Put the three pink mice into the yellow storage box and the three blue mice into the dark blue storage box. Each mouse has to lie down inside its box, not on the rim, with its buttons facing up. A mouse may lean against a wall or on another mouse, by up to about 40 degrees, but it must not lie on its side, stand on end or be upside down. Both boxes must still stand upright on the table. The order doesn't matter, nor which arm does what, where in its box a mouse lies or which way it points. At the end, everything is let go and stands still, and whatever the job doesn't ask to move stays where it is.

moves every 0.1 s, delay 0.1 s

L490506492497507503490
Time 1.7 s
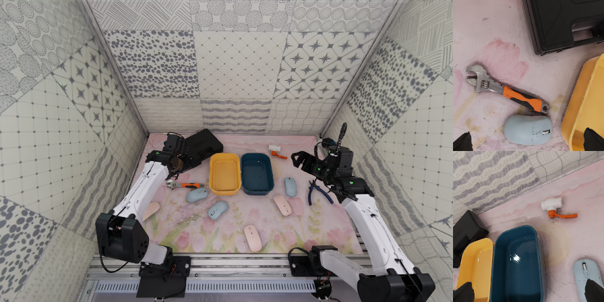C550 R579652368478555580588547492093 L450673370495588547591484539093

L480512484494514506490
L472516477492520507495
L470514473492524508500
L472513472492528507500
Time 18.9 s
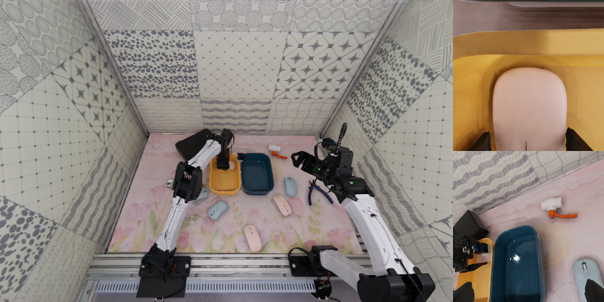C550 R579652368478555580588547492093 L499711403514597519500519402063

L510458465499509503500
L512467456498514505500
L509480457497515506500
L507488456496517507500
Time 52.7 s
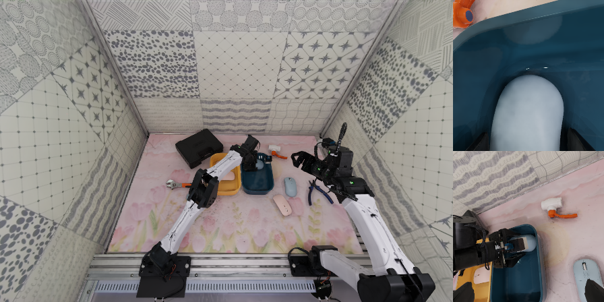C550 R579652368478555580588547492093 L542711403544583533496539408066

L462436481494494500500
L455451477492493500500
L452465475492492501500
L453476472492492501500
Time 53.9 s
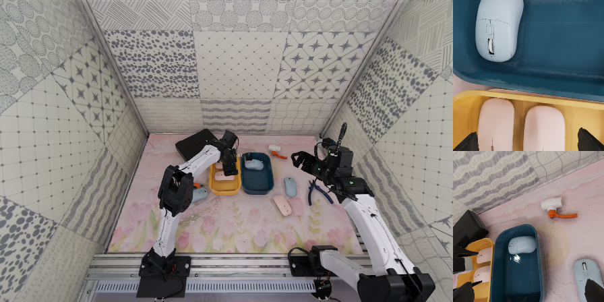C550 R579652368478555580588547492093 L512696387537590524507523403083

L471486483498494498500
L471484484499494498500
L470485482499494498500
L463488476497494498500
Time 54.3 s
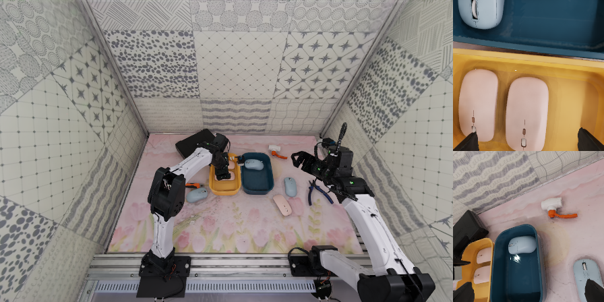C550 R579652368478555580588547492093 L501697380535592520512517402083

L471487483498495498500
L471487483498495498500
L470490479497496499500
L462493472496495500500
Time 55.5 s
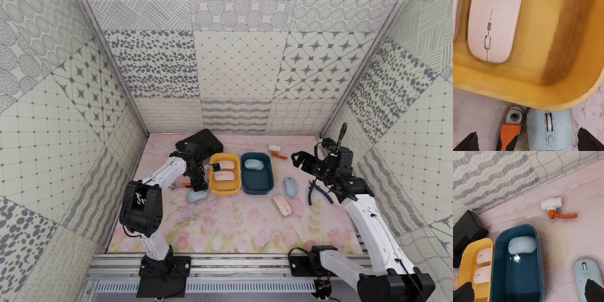C550 R579652368478555580588547492093 L472699365530594515527506404083

L471499475496497501500
L479499478497498500500
L483501479497499500500
L482503479497498500500
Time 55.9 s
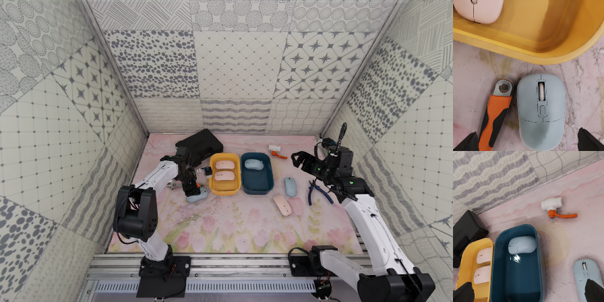C550 R579652368478555580588547492093 L464701360529595512531503405083

L484501482
L488499485499499500500
L491497488
L494498490
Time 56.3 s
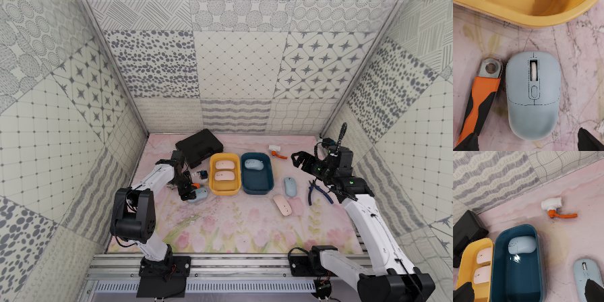C550 R579652368478555580588547492093 L459704357528596509533500406083

L496500490
L497501490
L497502491
L497500492
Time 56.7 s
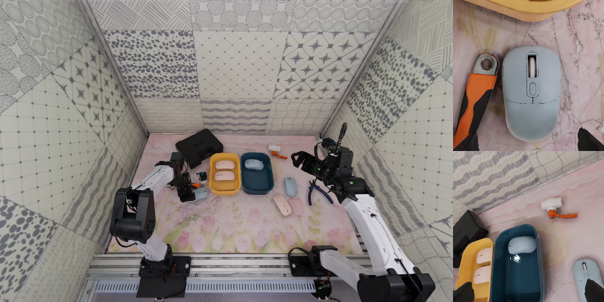C550 R579652368478555580588547492093 L458706356528596509533500406083

L497497493
L498495493
L498494493
L498494493
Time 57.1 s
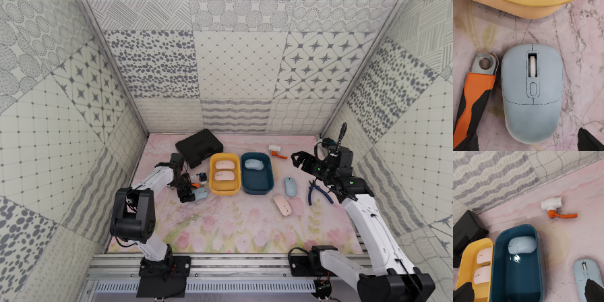C550 R579652368478555580588547492093 L458707356528596510533500406083

L498494492
L499495493
L499497494
L500499495
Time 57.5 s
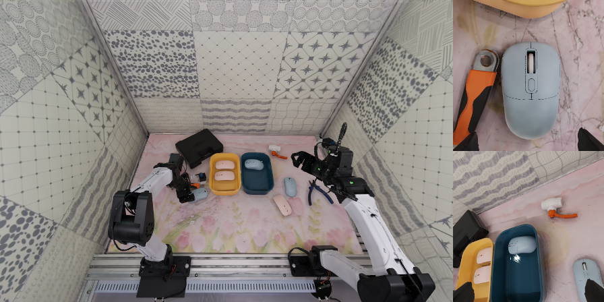C550 R579652368478555580588547492093 L457706355528595511533501406083

L500501496
L500501498
hold
hold
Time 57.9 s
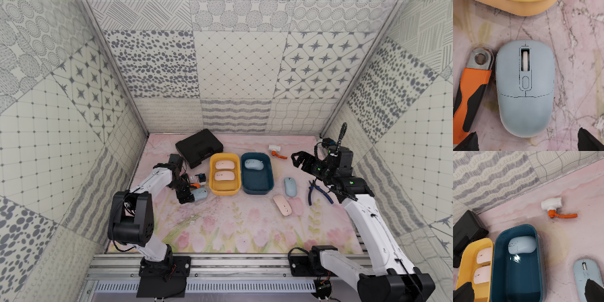C550 R579652368478555580588547492093 L457706354528595510533500406083

hold
L503508500
L506515500
L508519501
L507515504
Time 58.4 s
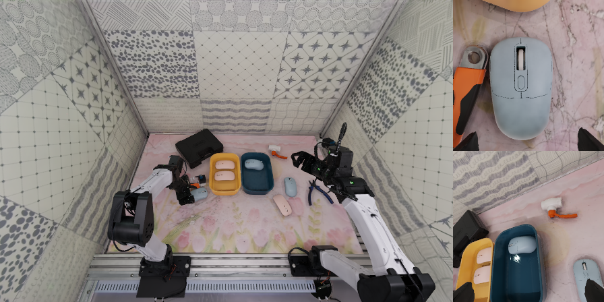C550 R579652368478555580588547492093 L457708353528596509533499406083

L507514506
L506515505
L506516504
L506516503499500501500
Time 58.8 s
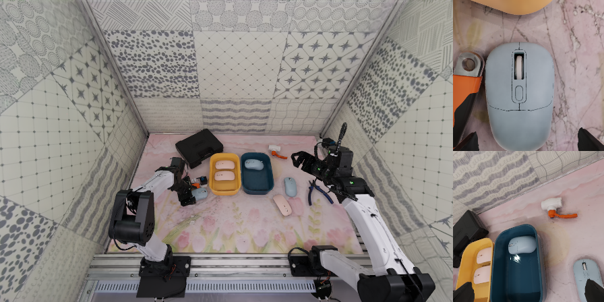C550 R579652368478555580588547492093 L459711353528595511533501405083

L506515504
L506515504
L505515503
L503513502499499501493
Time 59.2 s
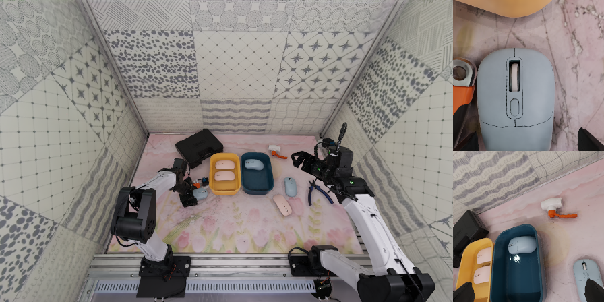C550 R579652368478555580588547492093 L460713353529595510532500405083

L502510502499499501493
L501508503
L501507502
L501507502
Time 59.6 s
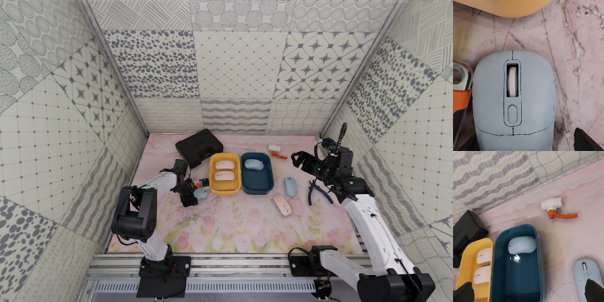C550 R579652368478555580588547492093 L461715353529595510532500405077

L501506501
L500503501500499501476
L499501501500499501476
L499501500500499501487
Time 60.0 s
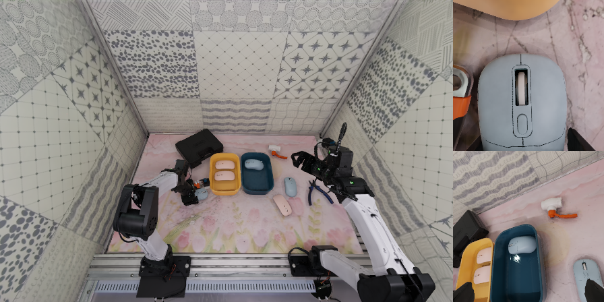C550 R579652368478555580588547492093 L461716354529595510532500405063

L499501499500500501495
L499501499500500501495
L499501499500500501495
L499501499500500501505
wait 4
L499501499
L499501499
L499501499
L499478499500501500500
L499455499501502500500
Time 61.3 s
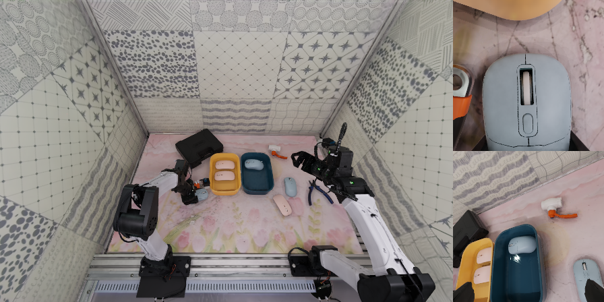C550 R579652368478555580588547492093 L461716354528595510533500406059

L503442501503504500500
L508434507506505498500
L518441508507506498500
L523452506504507498500
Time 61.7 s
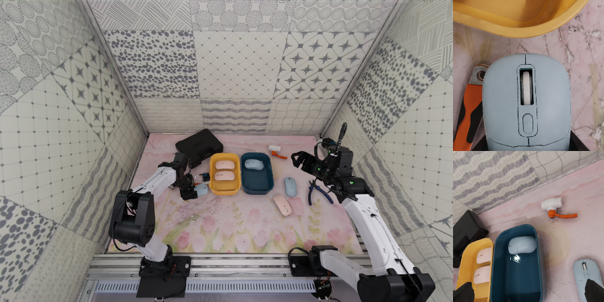C550 R579652368478555580588547492093 L462703355527595511531503405059

L532461508504507498500
L536466513505505497500
L534473515504503497500
L535480517504502498500
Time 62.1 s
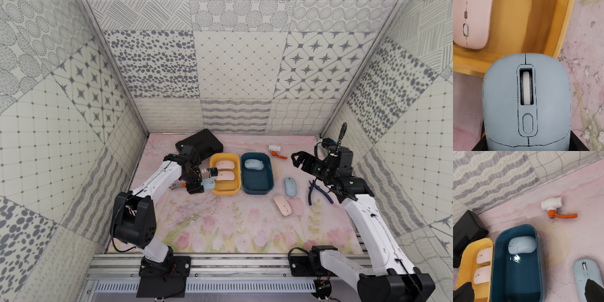C550 R579652368478555580588547492093 L472693358529595513522507403059

L537483519504502498500
L541482520505503498500
L530483518505502497500
L529485518506501497500
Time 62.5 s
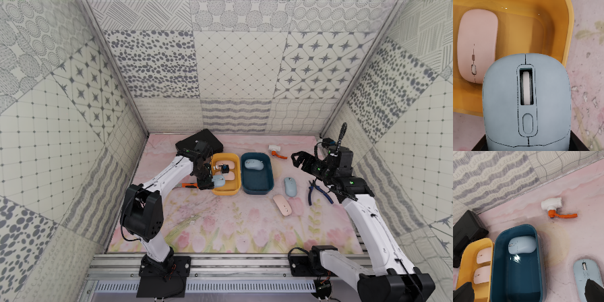C550 R579652368478555580588547492093 L484690361529595513517508402059

L532486519506501497500
L541486525507502497500
L534486521507502496500
L534486522507502496500
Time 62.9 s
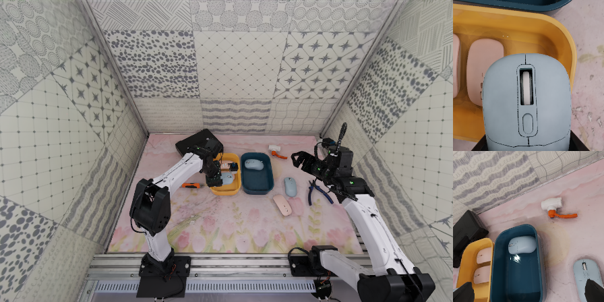C550 R579652368478555580588547492093 L494690365529595514513510401059

L535485522507502496500
L543484528508503496500
L533486520507502496500
L534488518506503496500
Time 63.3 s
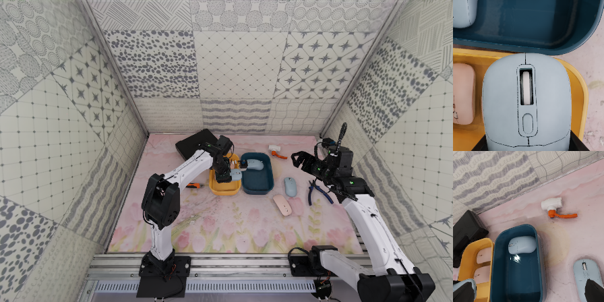C550 R579652368478555580588547492093 L504690370530594517510514402059

L535487520506503496500
L543486526508503496500
L531488520506502496500
L533490516505503497500
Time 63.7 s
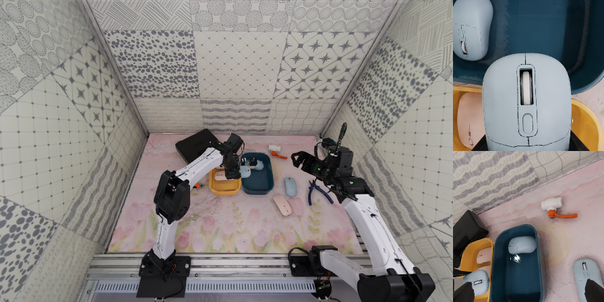C550 R579652368478555580588547492093 L515690375532593520506519402059

L535490518506503497500
L541489523507503497500
L531491517506502497500
L526494513504502497500
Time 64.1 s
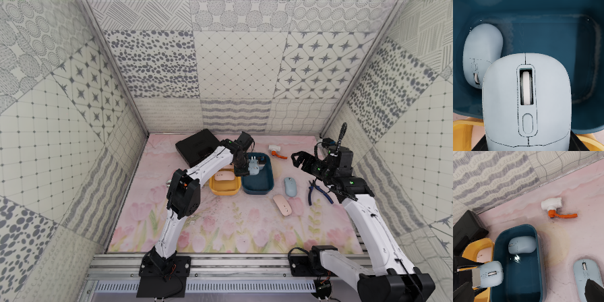C550 R579652368478555580588547492093 L526690379533592522502523403059

L521495512504502498500
L522494515505502497500
L520495514504502497500
L517494510504502497500
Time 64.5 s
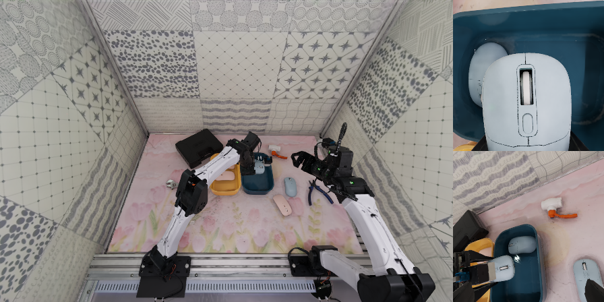C550 R579652368478555580588547492093 L532692382533591523500525403059

L515492509504502497500
L511493507503501497500
L510494508503501497500
L510496508503501497500
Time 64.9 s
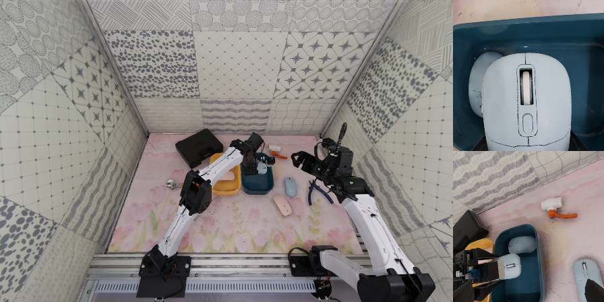C550 R579652368478555580588547492093 L536694383533591523499525403059

L510497508503501497500
L510495508503501496500
L509492508504501496500
L508489508504501495500
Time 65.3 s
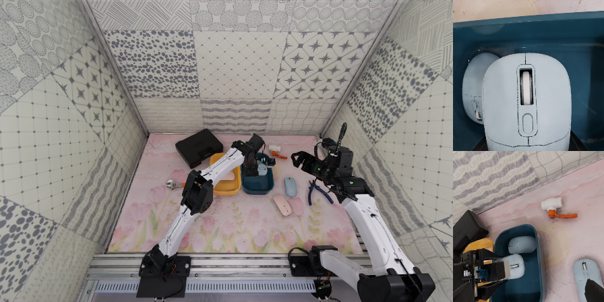C550 R579652368478555580588547492093 L536696383532592522498524403059

L508488508504500495500
L508488508504500495500
L507488507504501496500
L506489507503501496500
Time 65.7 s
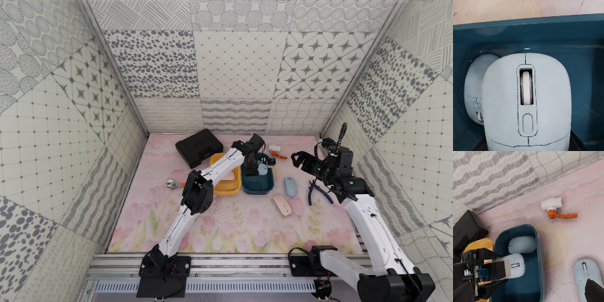C550 R579652368478555580588547492093 L537696383533591523498525403059

L505490505503501497500
L504492504502501497500
L502497502
L501498500
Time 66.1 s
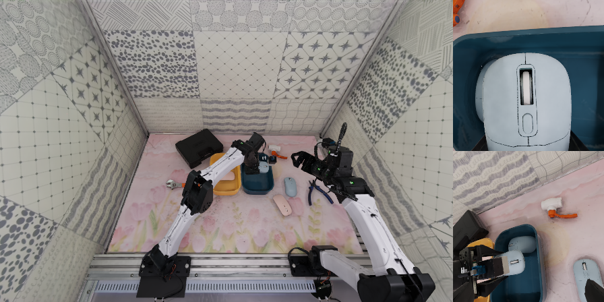C550 R579652368478555580588547492093 L538694385535590526499528404059

hold
hold
hold
hold
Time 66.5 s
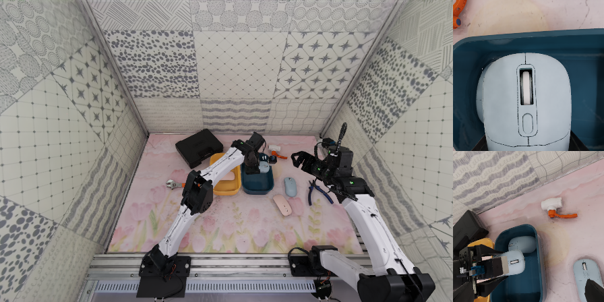C550 R579652368478555580588547492093 L539694385536590526499528404059

hold
L500512505502500502500
L501525510503500504500
L500535512504500506500
L498543512504499507500
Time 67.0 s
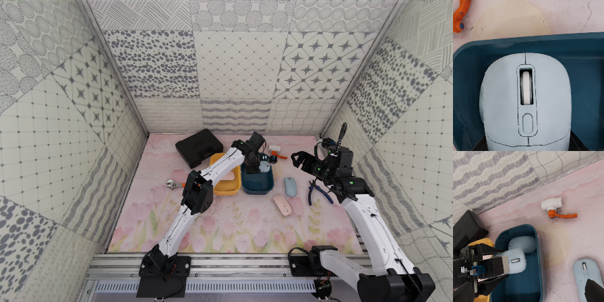C550 R579652368478555580588547492093 L540695386537589527498530405059

L495541509504499508500
L495530506503499506500
L496523505503499504500
L497521504502499503500
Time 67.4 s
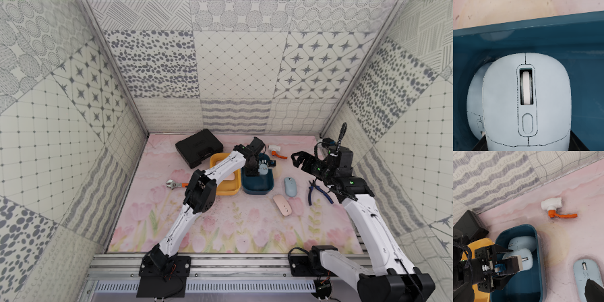C550 R579652368478555580588547492093 L539703388533590529496532405059

L496523502501499504500
L496522501501499504500
L495523501501499504500
L494525499500499504500
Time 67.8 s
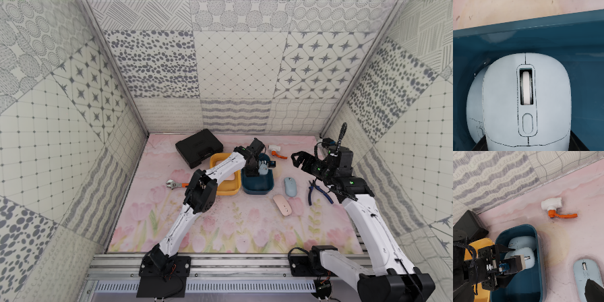C550 R579652368478555580588547492093 L540706389534589531496534406059

L495524499500499504500
L495521500500499504500
L495518500500498504500
L495517499500498504500
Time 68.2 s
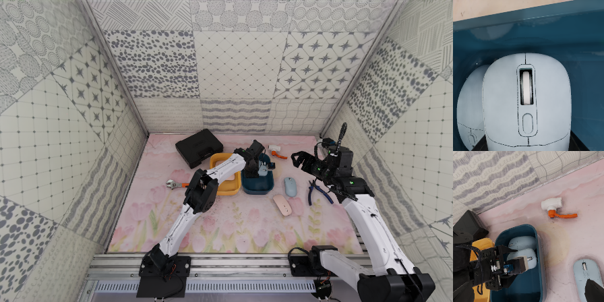C550 R579652368478555580588547492093 L540709389534589531496534406059

L494516499499498504500
L494516498499499504500
L494516497499499504500
L494515497499499504500
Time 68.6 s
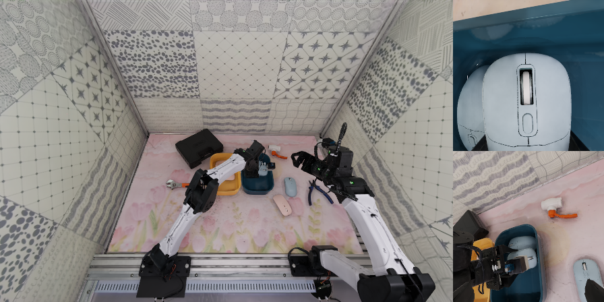C550 R579652368478555580588547492093 L540709390534589531496535406059

L495513498499499504500
L497508499
L498504499
hold
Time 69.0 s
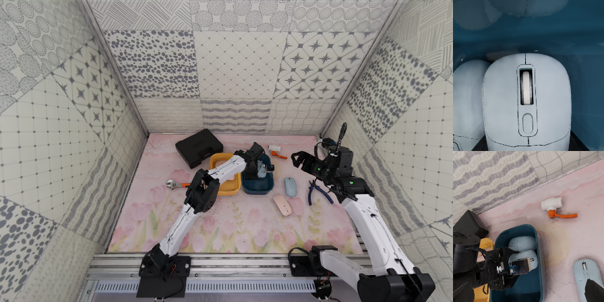C550 R579652368478555580588547492093 L539713389530590531496534406059

hold
hold
L499499499499500500514
L499499499499500500506
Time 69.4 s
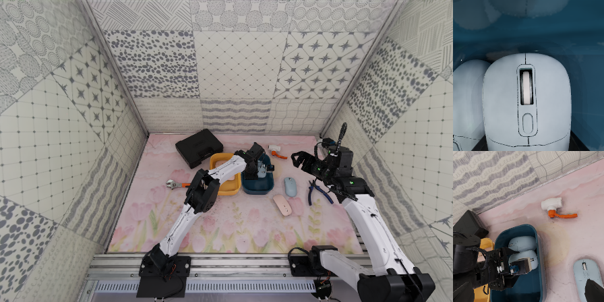C550 R579652368478555580588547492093 L539713389530590531496534406061

hold
hold
hold
hold
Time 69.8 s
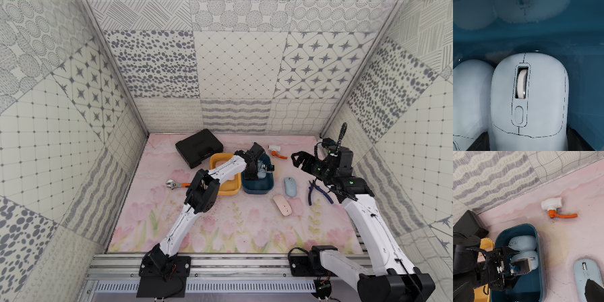C550 R579652368478555580588547492093 L539713389530590531496534406065

hold
R502513500495499497491 L498484497
R504525500490498493491 L497469495
R504530500487498492495 L497462495
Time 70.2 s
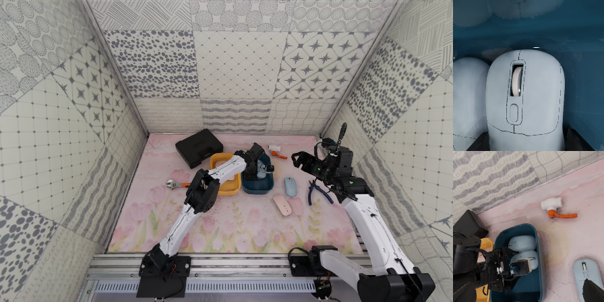C550 R579653368478556580588546492087 L538713388529591529495532405065

R506537499484497490500 L492451492
R508538498483496488500 L487443487502500498500
R507528499487497490500 L489448487502500498500
R507529498486496490500 L484455482501500499500
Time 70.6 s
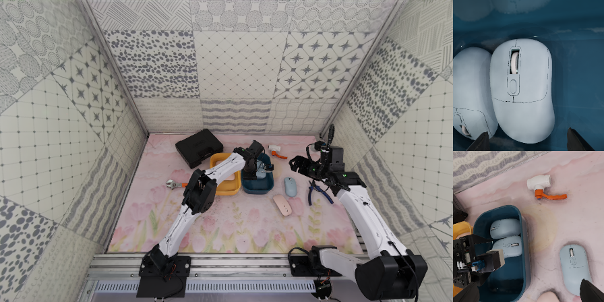C550 R580664368480568570591539488085 L536707386527592528495530405065

R508531498485496489500 L478467475499500501500
R507526498487496490500 L478478476497500503500
R507529497486496490500 L477477475498500502500
R507528496486496491500 L475476473499500501500
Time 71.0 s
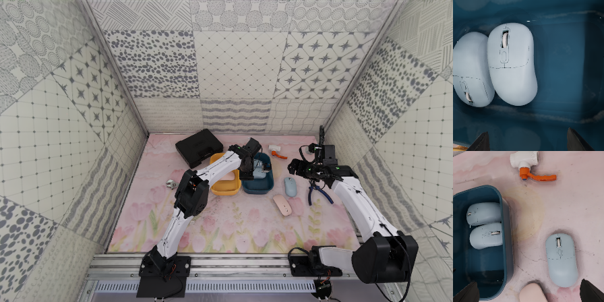C550 R582675369484580558595528486085 L529697379526593526494529404065

R507528498486496491500 L471478469499500502500
R507530498485495491500 L472476470500500501527
R507531497484495491500 L472478470500500501527
R507530497484495491500 L471483469500499502515
